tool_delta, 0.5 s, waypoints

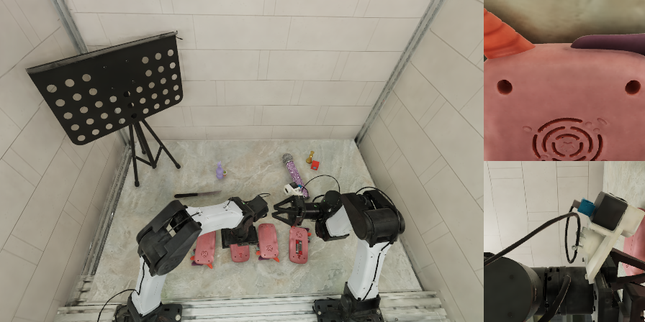R 144 764 401, -100 2 -3, 2 100 -3, 51. L 17 882 332, 1 100 0, 99 -1 13, 68. Camera 902, 2 78 63, 100 -3 0

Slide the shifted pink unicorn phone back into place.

R500500500500500500501 L497495500502499501489
